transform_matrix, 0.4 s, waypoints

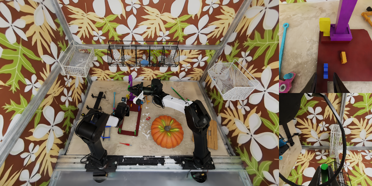R 403 131 274, 16 99 -2, 2 2 100, 12. L 395 186 45, 80 -10 -59, -13 -99 -1, 28. Camera -118 66 881, 63 0 -78, 0 -100 0
right matrix: -0.988 0.020 0.156 0.403 0.156 0.018 0.988 0.131 0.017 1.000 -0.021 0.274; gripper: 0.012
left matrix: 0.587 -0.126 0.800 0.395 -0.079 -0.992 -0.098 0.186 0.806 -0.006 -0.592 0.045; gripper: 0.028

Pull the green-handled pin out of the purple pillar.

right matrix: -0.950 0.168 0.262 0.402 0.276 0.063 0.959 0.116 0.145 0.984 -0.106 0.276; gripper: 0.000
left matrix: 0.555 -0.137 0.821 0.405 -0.071 -0.991 -0.117 0.185 0.829 0.006 -0.559 0.045
